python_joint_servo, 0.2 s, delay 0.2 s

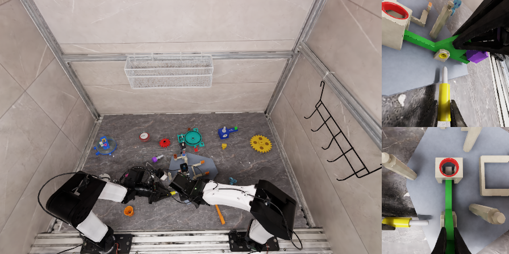R joints 61 91 50 -25 21 39, 216 -32 60, 49 16 -86, 29 -96 -1, 10. L joints -24 97 20 24 55 11, 199 62 28, -1 -90 -44, -82 -25 52, 13. Camera -104 -50 896, 64 0 -77, -2 -100 -1
right.servo_j([1.065, 1.589, 0.870, -0.433, 0.367, 0.685])
right.gripper.move(0.010)
left.servo_j([-0.418, 1.685, 0.358, 0.419, 0.956, 0.190])
left.gripper.move(0.013)

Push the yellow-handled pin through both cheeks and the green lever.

right.gripper.move(0.000)
left.servo_j([-0.462, 1.725, 0.368, 0.535, 0.914, 0.114])
left.gripper.move(0.000)
